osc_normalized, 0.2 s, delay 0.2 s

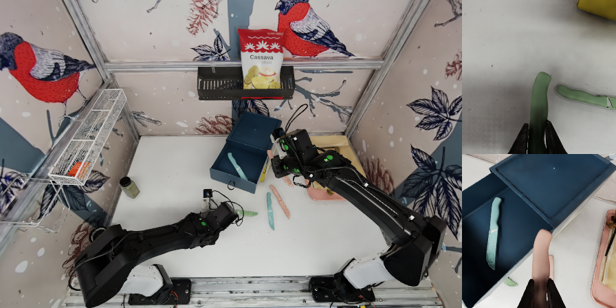R 350 -97 269, 64 24 -73, 37 -93 1, 16. L 244 147 80, 66 9 -74, 9 -100 -4, 16. Camera -125 66 884, 64 0 -77, -1 -100 0

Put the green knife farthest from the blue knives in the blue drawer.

[0.062, 0.131, -0.020, -0.002, 0.014, 0.015, 1.00, 0.004, 0.001, 0.025, 0.012, 0.010, -0.124, 1.00]
